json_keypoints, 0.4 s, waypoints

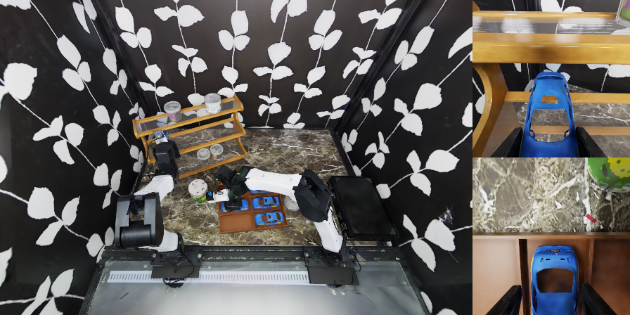R 208 103 50, -3 26 -97, 99 11 0, 57. L 424 398 212, 89 39 -24, 40 -92 1, 49. Camera -158 75 873, 61 0 -79, 1 -100 1
{"right": {"points": [211.0, 72.1, 166.2, 169.5, 99.3, 50.4, 245.8, 107.4, 50.3]}, "left": {"points": [316.7, 351.3, 240.1, 437.6, 365.7, 212.1, 409.9, 429.4, 211.6]}}

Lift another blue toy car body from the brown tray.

{"right": {"points": [214.6, 73.4, 145.6, 172.8, 101.9, 30.1, 250.0, 110.6, 30.4]}, "left": {"points": [313.4, 350.8, 218.2, 425.5, 383.8, 187.8, 415.0, 408.7, 187.9]}}
